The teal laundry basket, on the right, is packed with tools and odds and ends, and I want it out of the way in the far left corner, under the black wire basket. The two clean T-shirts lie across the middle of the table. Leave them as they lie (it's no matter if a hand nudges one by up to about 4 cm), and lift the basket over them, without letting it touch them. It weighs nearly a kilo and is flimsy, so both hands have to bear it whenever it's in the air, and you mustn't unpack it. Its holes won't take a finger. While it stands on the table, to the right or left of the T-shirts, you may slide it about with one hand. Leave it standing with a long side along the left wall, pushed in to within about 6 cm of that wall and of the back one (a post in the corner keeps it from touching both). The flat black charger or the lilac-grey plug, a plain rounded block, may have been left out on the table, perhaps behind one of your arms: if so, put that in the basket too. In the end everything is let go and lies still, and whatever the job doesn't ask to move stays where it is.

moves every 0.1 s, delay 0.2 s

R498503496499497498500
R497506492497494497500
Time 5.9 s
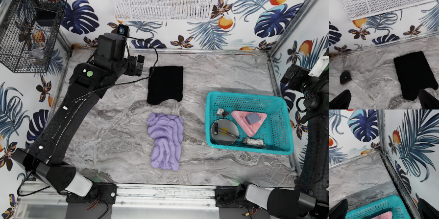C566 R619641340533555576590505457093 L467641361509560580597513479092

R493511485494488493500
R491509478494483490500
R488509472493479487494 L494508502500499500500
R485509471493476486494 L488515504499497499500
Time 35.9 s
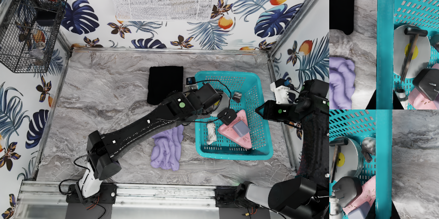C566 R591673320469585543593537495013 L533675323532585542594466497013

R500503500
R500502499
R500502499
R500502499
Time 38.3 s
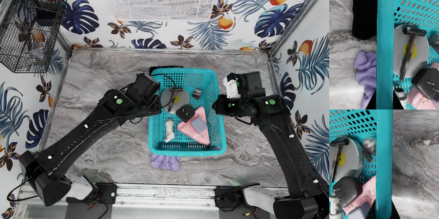C566 R547670324465585540592539498013 L490670324530587540594466502013

R467497505503505495500 L464498511504503499500
R467496505503505495500 L464497511504503499500
R468496505503505495500 L465497511504503499500
R467497504503505495500 L465498510504503498500
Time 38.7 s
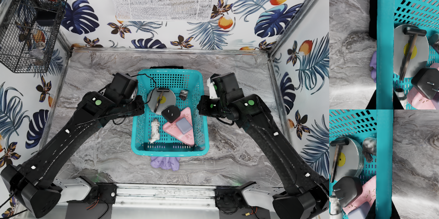C566 R532670324464585539592539498013 L475671324530587539594467502013

R467498503503505495500 L465499509504504498500
R468498503502506495500 L465498510504504498500
R468498503502506495500 L465498510503504498500
R468498503503506495500 L465497511504504498500
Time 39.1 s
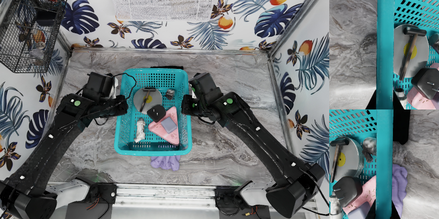C566 R518670324464585540592539499013 L460671324530587540594466502013

R469498503503506494500 L466498510504504498500
R468499502503506494500 L465498510503504498500
R468499502502506494500 L464499510503504498500
R469499501502506494500 L466499510503505498500
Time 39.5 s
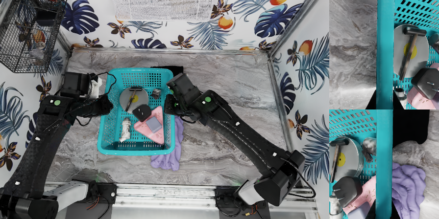C566 R503670325464584540592539500013 L446670325529587541594467503013

R469499500502506494500 L466499510503505498500
R469499500502506495500 L465499511503506497500
R470498500502506495500 L466498512502507497500
R469500500502506495500 L466500513502507497500
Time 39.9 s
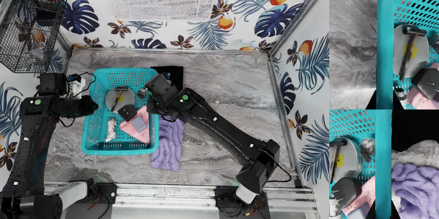C566 R489671326465585540592538500013 L431671324528586542594467504013

R469502501503506495500 L466502514503507496500
R471503500503506494500 L467504513503507496500
R476515499503506494500 L473516512502508496500
R482524500503506494500 L479525512502508495500
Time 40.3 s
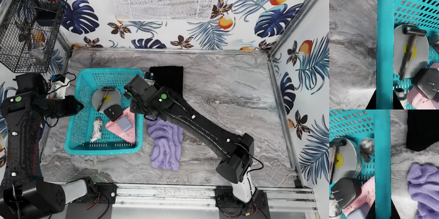C566 R474672327465585539592539500013 L417672325527587542595468505013

R492524500503506494500 L489526512502508495500
R499531502504505494500 L496534513503507494500
R504537505505505494500 L501540515504506494500
R507534505506505494500 L504537515505506494500
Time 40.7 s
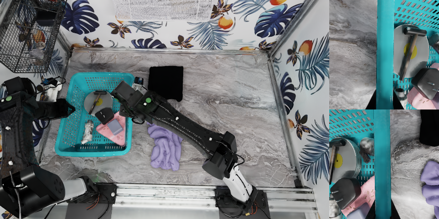C566 R465679326465586538592539497013 L408678325526588540595469504013

R509528505506504495500 L506535515505506494500
R509518508508504497500 L506529516506506494500
R509514509508504498500 L506527516506505494500
R510504509508504497500 L507520515505505494500
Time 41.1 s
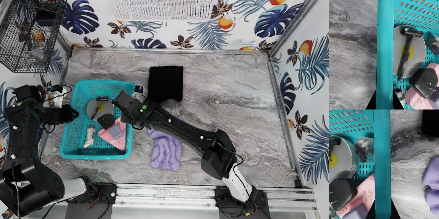C566 R464694325468588536593536496013 L407689324527588539595469504013

R511499508508504497500 L507517514505505493500
R511498508508504497500 L507515514505505494500
R511500508508504497500 L507517513504505494500
R512499507507504496500 L507517512503505493500
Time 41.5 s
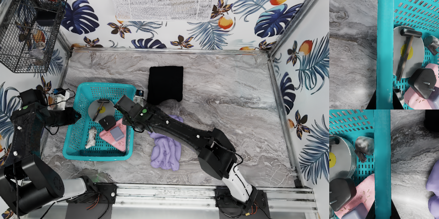C566 R464700325467587537593537496013 L407695325527588540595470503013

R513500504505503496500 L508519509501505493500
R513502503504503496500 L508520506500504493500
R513504502504503495500 L508522504499504493500
R513507502503503495500 L509524504498504493500
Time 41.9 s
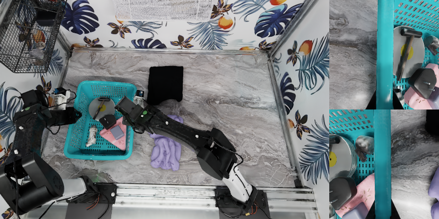C566 R464702326467585540593538497013 L407696327527586544595470501013

R514507501503503494500 L509522503498504493500
R515507501502503494500 L510521502497504493500
R515507500502503493500 L510519501497504493500
R516508500502503493500 L511518501497504493500
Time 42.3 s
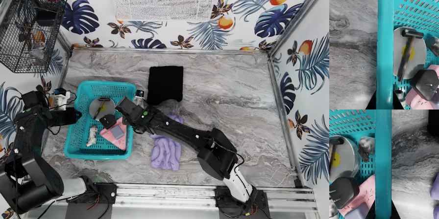C566 R463701327465584541592540497013 L406698328527585545595470500013

R516508500502503493500 L511518501497504493500
R516508500502503493500 L511518501496504493500
R516508500501503492500 L510516499496503493500
R515508498500502492500 L509513497496503495500
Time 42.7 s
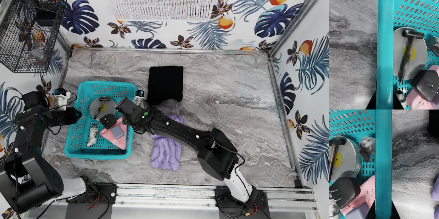C566 R463701327465583542592540497013 L406699329528585545595469500013

R513509497499502493500 L507508495496502497500
R512509497498501494500 L506505494496501498500
R510509497498501495500 L505503494497501498500
R508508498498501496500 L504502494497500499500
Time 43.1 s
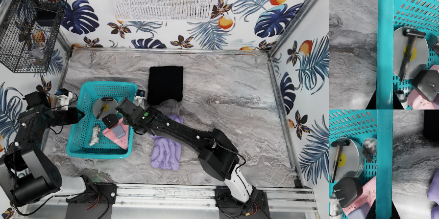C566 R464701328467583545592539497013 L407702330532584544594465498013

R507508498498500496500 L503502494
R506508498498500496500 L502501496
R505507498498500497500 L501500497
R505507497498500497500 L501500497
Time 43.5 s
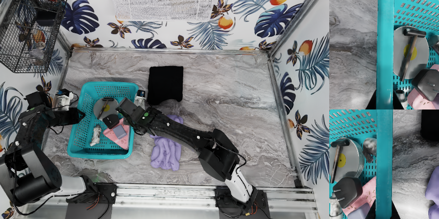C566 R465701327468583545593537497013 L408702329532584543594465498013

R505507497498500497500 L501500497
R504507497498500497500 L501500497
R504507497499500497500 L501500497
R504507497499500497500 L500500497
R504507498499500497500 L500500497
R505507498498500497500 L500500497
R505507498498500497500 L500500497
R504507498 L500500498
R503506497
R502507497
R502507497499500498529 L499500499500500500529
R502506498499500498529 L499500500500500500529
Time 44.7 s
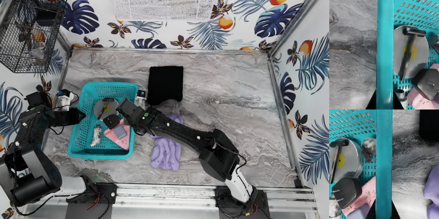C566 R466701327469584545593537497013 L408702329533584543593464498013

R498503500499500500517 L497499503501500501518
R491496505502500504500 L494497508504500502500
R490495505502500505500 L494497509505500503500
R490495504502499505500 L494497509505500503500
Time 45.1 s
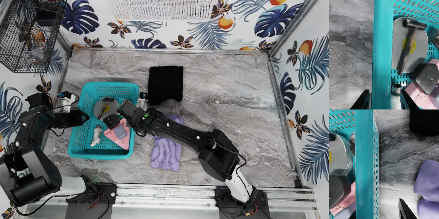C566 R469704325474587542595531495041 L410703326535586538593462500041

R494488500501500504500 L492488503504500502500
R497480495501500504500 L489480496503500501500
R503465488501500504507 L485464486502501501510
R510451482501500504507 L482450480502501501510
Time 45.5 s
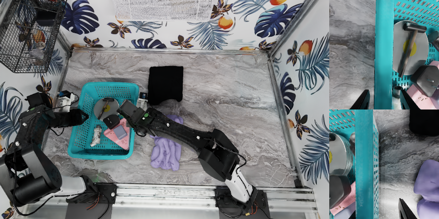C566 R469704325474587542595531495041 L409702327534585540593463499041

R515436476502500504509 L485443473501502500512
R517425473503500506505 L492443468500503498507
R518429477504500506508 L513458466497503499506
R519439480503500505505 L532470467495503501500
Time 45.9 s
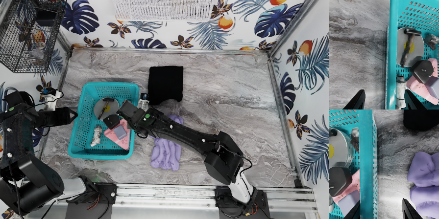C566 R472697320475588540596529495052 L400688323529585544595468500055

R518451484503501504500 L541480470495503503500
R523460488503500502506 L544489474494501505500
R529464491504499501507 L541499477492498505500
R535466493505498500500 L542505480491496506500
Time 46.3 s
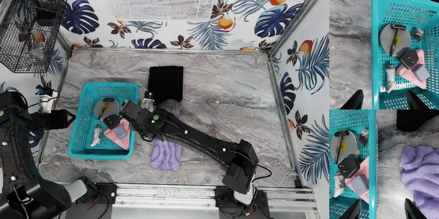C566 R478683314475588541595529495059 L407676315526586544596474495058

R528471496505498501500 L528506485492494505500
R529475500505497501505 L525505486493492506500
R534481505506496500505 L525504487494491507500
R541484505506496498500 L533504485494493509500
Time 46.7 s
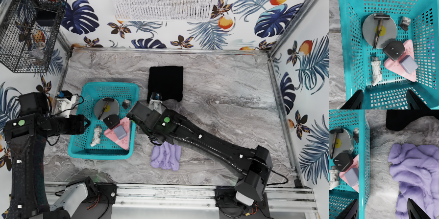C566 R486678310478589541597526497065 L422675309521589540598480492058

R531481505506496500500 L523502488496492507500
R528479504506495501506 L520502489496490508500
R530481504507495500506 L521504489495489509500
R538485504506495499500 L531503487495491511500
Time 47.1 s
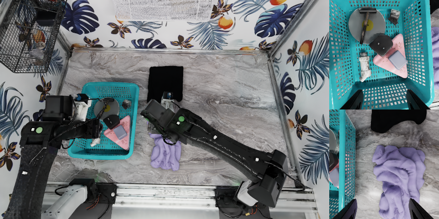C566 R498678310482590541598520499070 L434674305515591538599487490058

R529483504506496500500 L520501490496490509500
R529483504506495500506 L517499493497488510500
R530484504506494500506 L519496494499487511500
R538487504506494498500 L530495491499491512500
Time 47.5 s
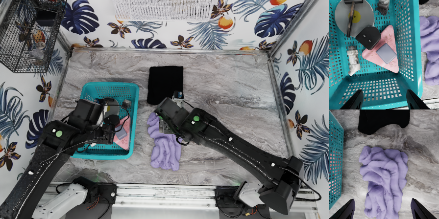C566 R509677311486590541599515501076 L445676300508594534599495489058

R529485504506495500500 L520496494499490509500
R527485502506494500505 L517497495500489510500
R529487502506494500505 L519497494500489511500
R536489503506494498500 L530496491500492513500
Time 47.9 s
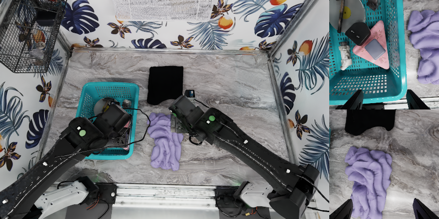C566 R520676311490590542599510504081 L457675297500595532599503490058

R528488503506495500500 L521497493500492511500
R524487502506494500506 L512505497500491512500
R522489502506493500506 L505510499500492513500
R523490502505494500500 L506513500500494514500
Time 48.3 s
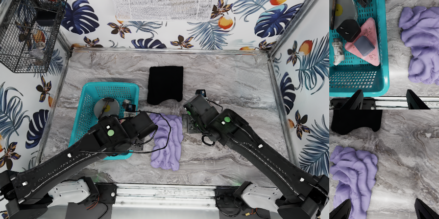C566 R532676311494590544600504506086 L468675294492595530599511492058

R520489501505494501500 L507513501500496513500
R514489501505494502500 L504509501500496512500
R509490500505494503500 L498506504501496510500
R506490500504495503500 L494506504501497509500
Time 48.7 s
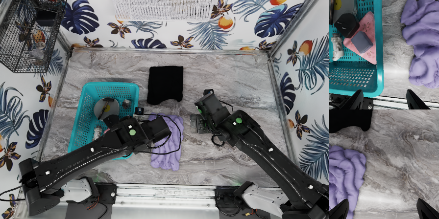C566 R540676312497590544600499509090 L472680293482594528598521495058

R503490501504496504500 L491506504501498508500
R503490501505496504500 L490507504501498508500
R503490501505496504500 L489510505501498508500
R503489501505497504500 L489512505501498509500
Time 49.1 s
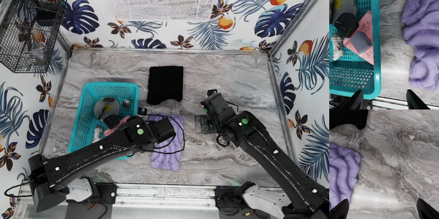C566 R544676312498590544599497511090 L474682293478594527597524496058

R500488502505497505500 L491511505501499508500
R498489501505497505500 L492508505501499507500
R496490501505497506500 L492505504501499506500
R496490501504498506500 L492504504501499506500
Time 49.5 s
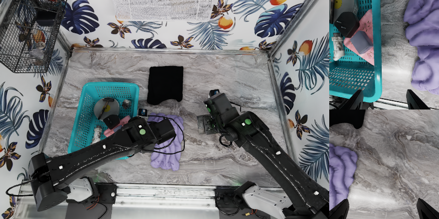C566 R546676312499590544599496512090 L473684293476593527596526496058

R495490501504498506500 L492504504501499506500
R495489502505498506500 L491504503501499506500
R495490502505498505500 L492503503500499505500
R496492503504499504500 L494501502500499504500
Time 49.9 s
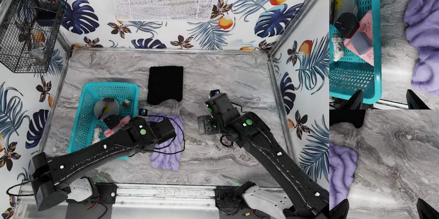C566 R546676311497590545599497513090 L473685294475593528596527496058

R497497503502499502500 L496500500
R498500503 L497499499
R499500502 L498499498
L499499498
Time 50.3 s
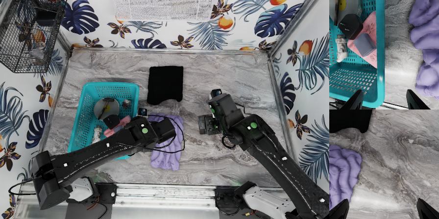C566 R546673311493588548599500514090 L471685295472592528595531497058

hold
hold
hold
hold
